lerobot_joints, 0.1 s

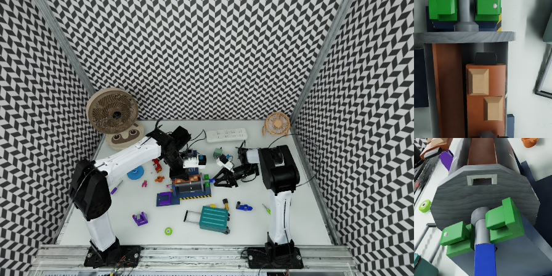R joints 10 123 69 -52 -73 -78, 290 -90 66, -25 93 -29, 88 9 -46, 32. L joints -37 107 90 -66 16 45, 272 38 145, -8 -30 -95, -99 -10 12, 11. Camera -114 -60 871, 64 1 -77, 1 -100 -1
{"right_j1.pos": 9.7, "right_j2.pos": 122.8, "right_j3.pos": 69.1, "right_j4.pos": -51.7, "right_j5.pos": -73.1, "right_j6.pos": -78.4, "right_grip.pos": 35, "left_j1.pos": -37.4, "left_j2.pos": 106.9, "left_j3.pos": 90.2, "left_j4.pos": -66.1, "left_j5.pos": 16.2, "left_j6.pos": 44.6, "left_grip.pos": 12}

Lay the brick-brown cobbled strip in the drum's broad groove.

{"right_j1.pos": 10.7, "right_j2.pos": 119.7, "right_j3.pos": 66.9, "right_j4.pos": -44.6, "right_j5.pos": -74.3, "right_j6.pos": -72.1, "right_grip.pos": 34, "left_j1.pos": -37.4, "left_j2.pos": 106.9, "left_j3.pos": 90.2, "left_j4.pos": -66.1, "left_j5.pos": 16.2, "left_j6.pos": 44.6, "left_grip.pos": 0}
